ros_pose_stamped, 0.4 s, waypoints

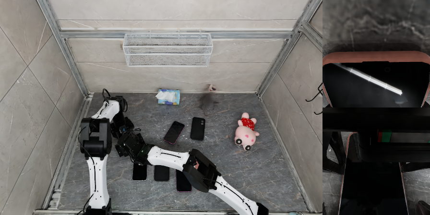R 372 257 27, 69 42 -59, 53 -85 2, 91. L 423 287 14, -9 -6 -99, 53 -85 0, 75. Camera -108 68 899, 63 1 -77, 1 -100 0
right_pose: {position: {x: 0.3719, y: 0.2572, z: 0.0268}, orientation: {x: -0.857, y: -0.250, z: -0.436, w: 0.116}}
right_gripper: {position: 0.0910}
left_pose: {position: {x: 0.4231, y: 0.2867, z: 0.0140}, orientation: {x: 0.961, y: 0.273, z: -0.053, w: 0.014}}
left_gripper: {position: 0.0746}

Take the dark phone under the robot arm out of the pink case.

right_pose: {position: {x: 0.3713, y: 0.2564, z: 0.0265}, orientation: {x: -0.855, y: -0.251, z: -0.438, w: 0.119}}
right_gripper: {position: 0.0567}
left_pose: {position: {x: 0.4233, y: 0.2880, z: 0.0117}, orientation: {x: 0.960, y: 0.275, z: -0.044, w: 0.011}}
left_gripper: {position: 0.0571}
